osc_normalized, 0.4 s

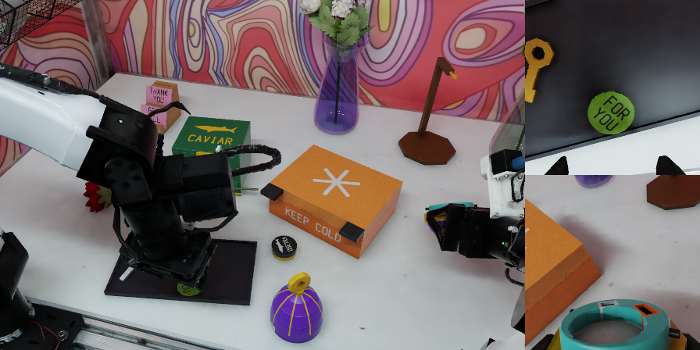R 298 -295 82, 75 46 -47, 40 -89 -23, 80. L 105 83 56, 17 -3 -98, -10 -100 1, 55. Camera -243 -130 566, 74 20 -64, 26 -97 0

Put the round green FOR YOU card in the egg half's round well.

[0.000, 0.000, 0.000, 0.000, 0.000, 0.000, 0.14, 0.030, -0.006, -0.078, -0.004, 0.000, 0.019, -0.22]
